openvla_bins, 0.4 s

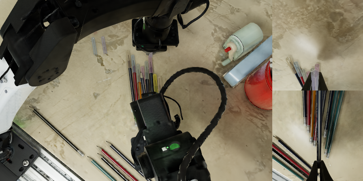R 40 127 684, -4 13 99, 99 -15 6, 6. L 36 -100 761, -8 35 93, 100 -1 8, 9. Camera 756, 0 -23 -97

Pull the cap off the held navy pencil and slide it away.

43 123 133 129 111 39 0 58 85 140 128 125 107 0
